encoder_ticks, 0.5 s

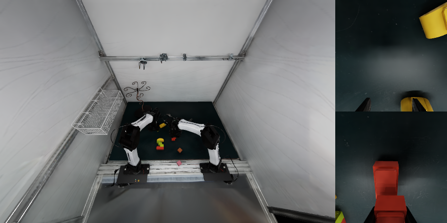R joints 49 117 90 -62 -1 49, 252 -8 55, 1 2 -100, 0 -100 -2, 31. L joints -23 105 77 -61 0 -23, 310 179 71, 1 -1 -100, 1 -100 1, 53. Camera -133 65 886, 64 -1 -77, -2 -100 0
2607,3377,3069,1342,2041,2609,31,1790,3240,2921,1355,2046,1784,53

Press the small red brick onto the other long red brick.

2615,3383,3085,1341,2043,2617,0,1790,3240,2921,1355,2046,1784,54
